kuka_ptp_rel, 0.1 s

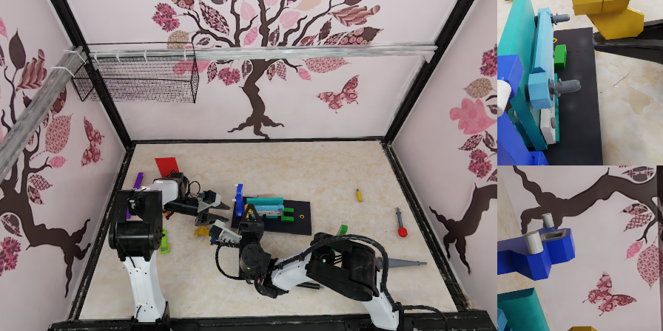R joints 69 123 56 72 71 -85, 304 54 150, 100 -3 4, -4 -17 98, 49. L joints -3 118 73 -51 71 104, 338 133 87, -7 -94 -34, -99 11 -12, 35. Camera -126 64 894, 64 -1 -77, -3 -100 0

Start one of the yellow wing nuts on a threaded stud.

R: PTP_REL {A1 0.44, A2 0.93, A3 -0.39, A4 -0.34, A5 0.46, A6 0.01}
R: GRIP(6.9)
L: GRIP(34.5)
